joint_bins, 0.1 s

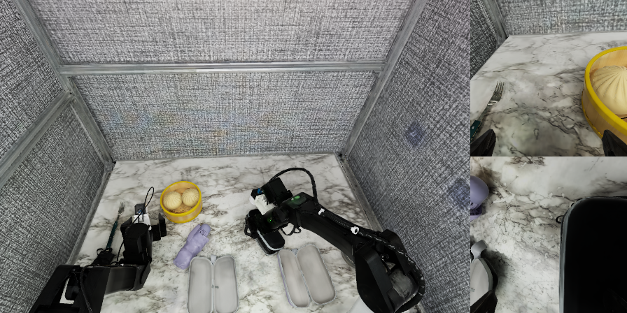R joints 27 98 70 -40 -17 7, 323 -85 95, 18 42 -89, 43 -85 -31, 92. L joints -6 90 21 49 -19 1, 383 317 86, 92 22 -34, 18 -98 -12, 92. Camera -64 19 864, 69 -4 -72, -5 -100 1

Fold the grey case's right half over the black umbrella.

129 130 124 134 129 129 255 128 128 128 128 128 128 255
